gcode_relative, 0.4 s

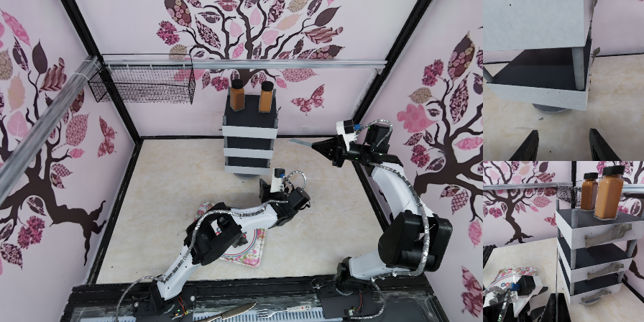R 365 -226 333, 34 94 -7, 94 -35 -3, 2. L 370 -84 127, 95 15 -27, 11 -98 -17, 50. Camera -112 80 870, 62 -7 -78, -9 -100 2

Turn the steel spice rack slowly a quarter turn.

T1 G91 G1 X0.0 Y0.0 Z0.0 A0.0 B0.0 C0.0 S0.0
T2 G91 G1 X36.2 Y-16.3 Z1.4 A-2.1 B-6.0 C4.2 S50.0
